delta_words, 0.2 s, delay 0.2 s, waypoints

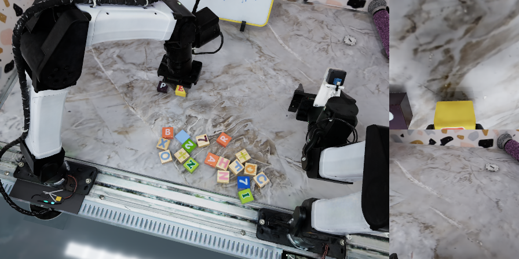R 322 615 385, 25 32 91, 97 -8 -24, 94. L -36 661 427, 0 100 0, 96 0 -26, 28. Camera 697, 0 91 41, 100 0 0

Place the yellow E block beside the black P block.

R right 0 L left 3 down 7 away 4 tipleft 1 close 10
